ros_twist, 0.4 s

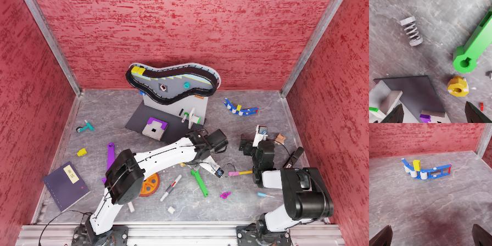R 388 -318 99, 93 -8 -35, -9 -100 -1, 91. L 285 -59 111, 36 -2 -93, -71 64 -29, 69. Camera -132 21 962, 57 -3 -82, -1 -100 3

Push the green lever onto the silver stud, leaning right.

right_twist: {linear: {x: 0.000, y: 0.000, z: 0.000}, angular: {x: 0.00, y: 0.00, z: 0.00}}
right_gripper: {position: 0.091}
left_twist: {linear: {x: -0.081, y: -0.029, z: 0.013}, angular: {x: 0.37, y: 0.08, z: -0.54}}
left_gripper: {position: 0.069}
